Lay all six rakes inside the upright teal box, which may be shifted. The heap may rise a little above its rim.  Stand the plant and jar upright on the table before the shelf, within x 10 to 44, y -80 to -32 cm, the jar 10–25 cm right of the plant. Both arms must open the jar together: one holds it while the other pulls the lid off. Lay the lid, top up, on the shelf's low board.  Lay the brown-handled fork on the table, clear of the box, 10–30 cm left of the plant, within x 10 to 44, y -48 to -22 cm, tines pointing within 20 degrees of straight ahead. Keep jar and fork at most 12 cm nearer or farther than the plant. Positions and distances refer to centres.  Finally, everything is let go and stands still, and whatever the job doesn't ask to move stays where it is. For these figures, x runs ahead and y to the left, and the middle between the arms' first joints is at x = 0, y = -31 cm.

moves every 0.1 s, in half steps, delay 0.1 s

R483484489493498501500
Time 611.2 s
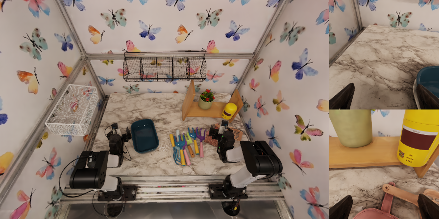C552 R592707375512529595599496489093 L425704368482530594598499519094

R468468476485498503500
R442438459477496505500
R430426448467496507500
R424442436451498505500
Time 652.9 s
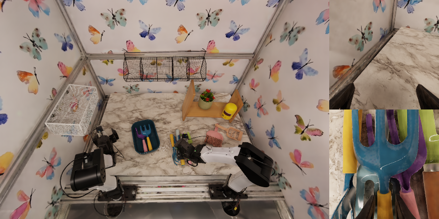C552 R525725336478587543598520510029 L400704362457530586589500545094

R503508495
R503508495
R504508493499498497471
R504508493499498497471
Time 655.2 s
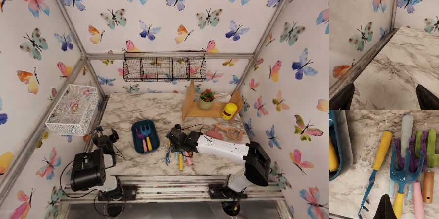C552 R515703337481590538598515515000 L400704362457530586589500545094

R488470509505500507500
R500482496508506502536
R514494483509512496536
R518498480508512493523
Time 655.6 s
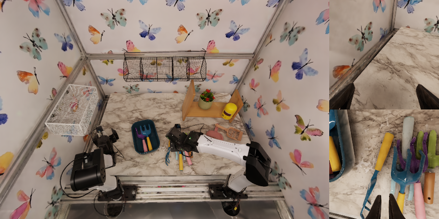C552 R514702337480590539598515515035 L400704362457530586589500545094

R529506477509514491500
R535506478509516491500
R537508479509518491500
R533502481509516491500
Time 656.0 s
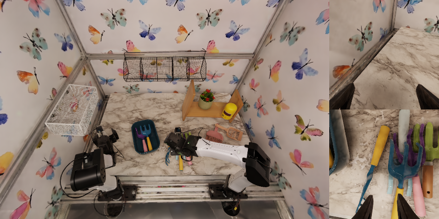C552 R516705333485590541599511512035 L400704362457530586589500545094

R530498487508514493500
R529496489508514493500
R531498489508512493500
R529498489508512493500
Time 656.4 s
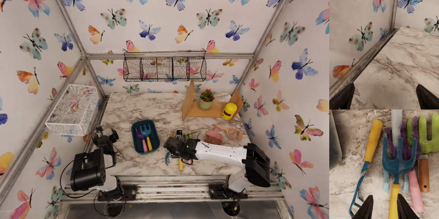C552 R518706331490590543599507507035 L400704362457530586589500545094

R530498487508512493500
R525494491507510495500
R523492496506508497500
R521490500506506497500
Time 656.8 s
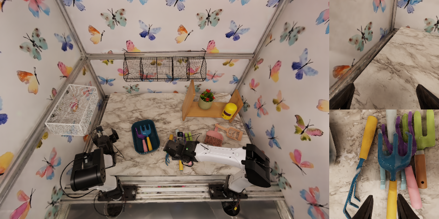C552 R520707329493590544600505504035 L400704362457530586589500545094

R519490499506504497500
R519490499506504497500
R519490499505504498500
R514492499
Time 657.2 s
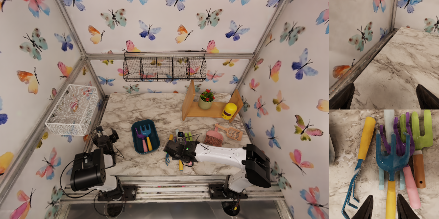C552 R521707329495589545600505503035 L400704362457530586589500545094

R509494500
R504498500
hold
hold
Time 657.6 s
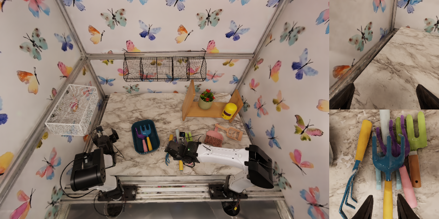C552 R523706329495588547600504502035 L400704362457530586589500545094

hold
hold
R502524488498500499500
R504548475496500495500
R506566472496502495500
